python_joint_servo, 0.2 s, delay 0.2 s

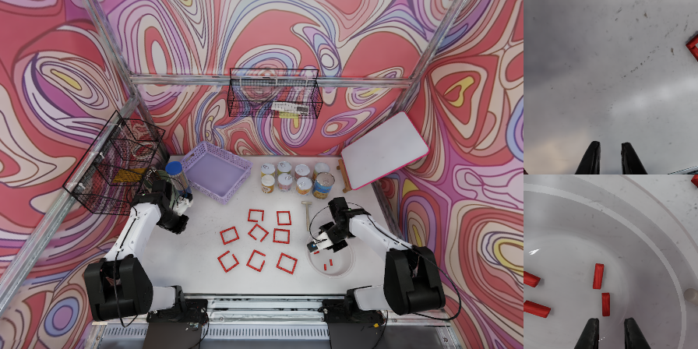R joints 8 83 46 -50 -12 -108, 227 -237 48, 4 21 -98, 89 43 12, 18. L joints 8 80 62 -63 5 29, 261 325 122, 15 -6 -99, -36 -93 0, 18. Camera -101 17 896, 63 0 -78, 0 -100 1
right.servo_j([0.146, 1.447, 0.803, -0.871, -0.206, -1.889])
right.gripper.move(0.018)
left.servo_j([0.132, 1.403, 1.074, -1.103, 0.081, 0.503])
left.gripper.move(0.018)

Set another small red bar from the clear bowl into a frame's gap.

right.servo_j([0.147, 1.470, 0.749, -0.779, -0.204, -1.888])
right.gripper.move(0.019)
left.gripper.move(0.019)
